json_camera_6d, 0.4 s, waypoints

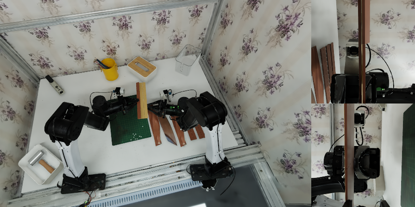R -33 19 869, -99 -13 8, 1 50 87, 25. L -99 -13 867, 94 -30 18, -1 -52 -85, 4. Camera 877, -1 -51 -86
{"right": {"position": [-0.033, 0.019, 0.869], "rotation": [0.150, -0.857, 0.494, 0.010, 0.500, 0.866], "gripper": 0.025}, "left": {"position": [-0.099, -0.013, 0.867], "rotation": [-0.347, -0.799, 0.491, -0.006, -0.521, -0.853], "gripper": 0.004}}

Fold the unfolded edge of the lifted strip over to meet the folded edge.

{"right": {"position": [-0.035, 0.020, 0.875], "rotation": [0.169, -0.843, 0.510, 0.024, 0.521, 0.853], "gripper": 0.026}, "left": {"position": [-0.099, -0.013, 0.867], "rotation": [-0.347, -0.799, 0.491, -0.006, -0.521, -0.853], "gripper": 0.000}}
